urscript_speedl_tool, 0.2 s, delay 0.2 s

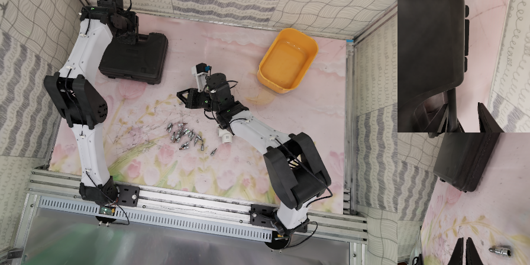R -65 667 254, -82 44 36, 54 79 28, 2. L -245 672 518, 9 85 52, 12 -52 84, 38. Camera 738, 0 99 17, 100 0 0

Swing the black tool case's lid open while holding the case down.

speedl(in_tool([-0.001, 0.001, 0.001, 0.00, 0.00, 0.00]), a=5) # right
rq_move(247) # right
speedl(in_tool([-0.001, -0.120, -0.030, 0.40, 0.00, 0.00]), a=5) # left
rq_move(148) # left
